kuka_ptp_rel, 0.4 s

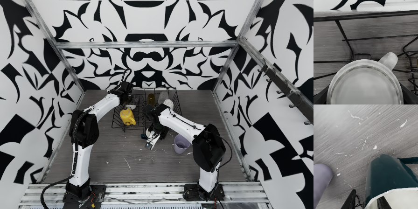R joints 42 109 89 -72 1 -108, 266 -75 99, -1 -2 -100, 50 86 -2, 33. L joints -21 131 112 -37 -11 -16, 552 133 91, 57 0 -82, -2 -100 -1, 86. Camera -52 -56 802, 62 -1 -78, -1 -100 1

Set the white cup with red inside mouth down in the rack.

R: PTP_REL {A1 0.03, A2 -0.06, A3 -0.43, A4 0.40, A5 0.00, A6 0.03}
R: GRIP(34.1)
L: PTP_REL {A1 -0.05, A2 0.11, A3 -0.44, A4 0.54, A5 -0.02, A6 -0.04}
L: GRIP(62.4)
